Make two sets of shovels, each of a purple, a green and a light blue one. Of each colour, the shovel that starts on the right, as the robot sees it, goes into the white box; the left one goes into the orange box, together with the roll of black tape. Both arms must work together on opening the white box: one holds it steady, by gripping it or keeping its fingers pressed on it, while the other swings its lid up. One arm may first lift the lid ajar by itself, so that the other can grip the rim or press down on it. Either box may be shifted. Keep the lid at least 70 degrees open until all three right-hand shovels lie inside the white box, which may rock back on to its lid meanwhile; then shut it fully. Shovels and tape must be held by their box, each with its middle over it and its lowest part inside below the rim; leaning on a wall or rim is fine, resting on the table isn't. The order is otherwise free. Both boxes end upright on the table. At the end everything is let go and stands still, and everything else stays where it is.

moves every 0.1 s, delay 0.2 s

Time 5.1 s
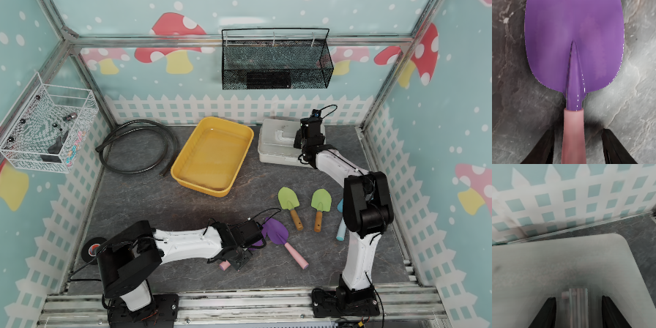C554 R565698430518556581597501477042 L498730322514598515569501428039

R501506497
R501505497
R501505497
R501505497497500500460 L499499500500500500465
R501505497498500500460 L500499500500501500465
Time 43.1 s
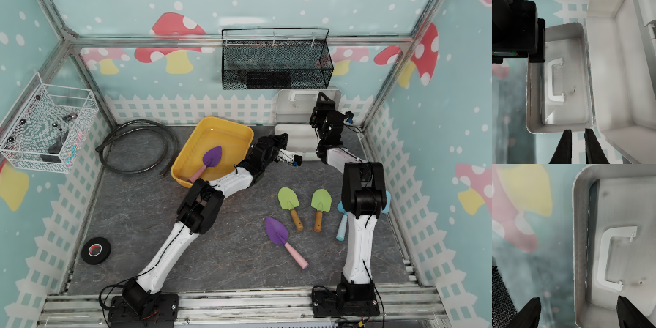C554 R574678457497496600499600504070 L544701430558514580492599488012

R501502501 L501495499
R500502501 L500495499
R500502501 L500495499
R500502501 L500495499
R500502501 L500496500
R500502501 L500496500
R501502501
hold
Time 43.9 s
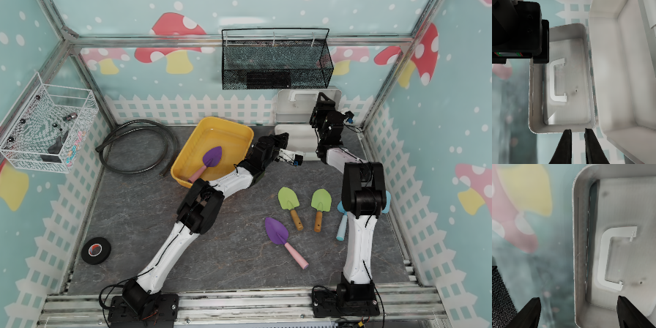C554 R574678457497496600499600504070 L544700430558514580493599488012

hold
hold
hold
hold
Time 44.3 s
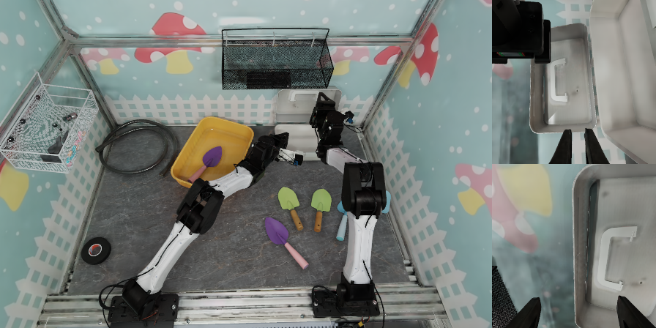C554 R574677457497496600499600504070 L544700430558514580492599488012

R500502500
R500503500
R500503500
R500503493 L496499495
R500502485 L492496489
R498506464497497496500 L480490474
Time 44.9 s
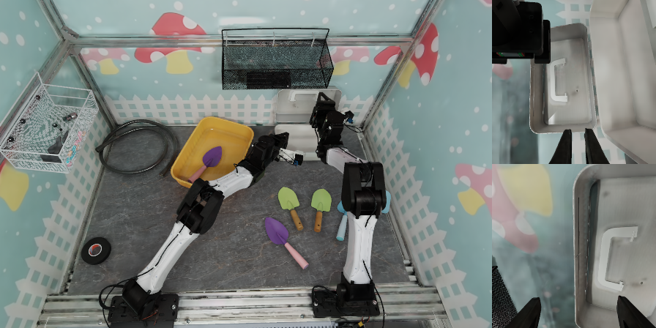C554 R574677457497496600499600504070 L544699430558514580492599488012

R495503445496494492500 L471483462
R488491430497485482500 L459480453501497496500
R481480425499477475500 L452476451501494492500
R477484422497471469500 L442485456496484485505
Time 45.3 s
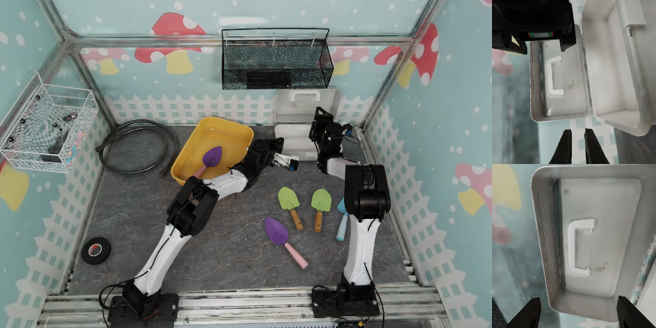C554 R573689443492509599505599492070 L535697419557519580489598484012

R475497420494469466500 L436496461491476479505
R471512418490467464495 L430507466487469474506
R469523416487466463495 L426514468484466472500
R469530413485466463495 L422515469484464472506
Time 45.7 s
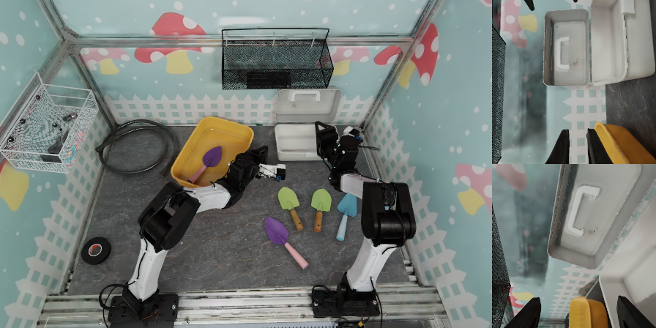C554 R569685420471518594537593494068 L517692403545518588506597477018

R470534410483466464500 L420514469484463471500
R471538407482467464500 L419515468483462472506
R472541404480467464500 L418521466481462473500
R471545401479466464500 L417528463480462474506
